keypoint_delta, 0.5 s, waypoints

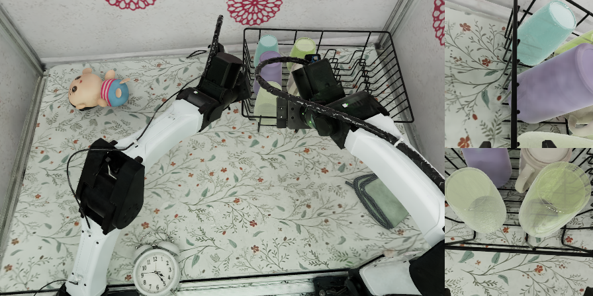R 175 625 427, 2 79 62, 100 -3 1, 92. L 31 692 562, 35 58 73, 88 -48 -4, 35. Camera 835, -2 88 47, 100 2 0

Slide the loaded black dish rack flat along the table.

R557464424483484511492491520 L510518518502503497494506497
